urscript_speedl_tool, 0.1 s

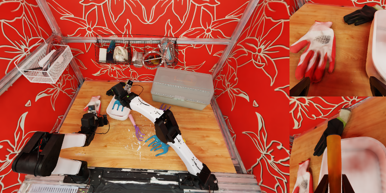R -162 668 586, -23 61 76, 86 49 -13, 20. L -323 740 457, -9 49 87, 99 -2 11, 93. Camera 794, 0 76 65, 100 1 0

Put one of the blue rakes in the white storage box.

speedl(in_tool([-0.004, 0.005, 0.004, 0.00, 0.00, 0.00]), a=5) # right
rq_move(255) # right
speedl(in_tool([0.000, 0.000, 0.000, 0.00, 0.00, 0.00]), a=5) # left
rq_move(0) # left
